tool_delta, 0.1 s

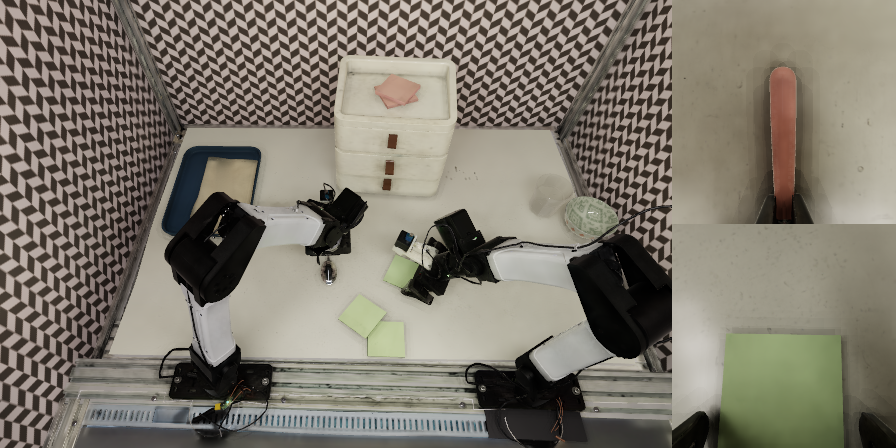R 159 843 436, -50 83 25, 46 0 89, 93. L -39 843 524, -4 89 46, 100 2 4, 10. Camera 859, -2 82 57, 100 2 0

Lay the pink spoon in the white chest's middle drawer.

R500500500500500500501 L510501479499501499490
